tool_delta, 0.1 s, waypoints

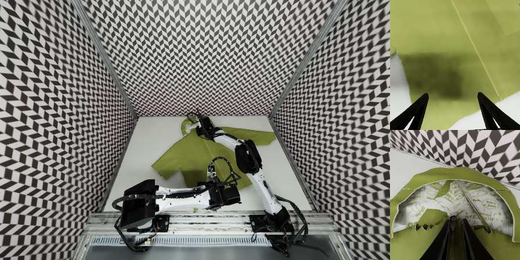R 28 755 628, -28 64 72, 92 -3 39, 23. L 71 711 203, 1 82 58, 100 -1 0, 85. Camera 797, -1 78 63, 100 1 0

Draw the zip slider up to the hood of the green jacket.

R530499474501509502501 L506500500500503499499
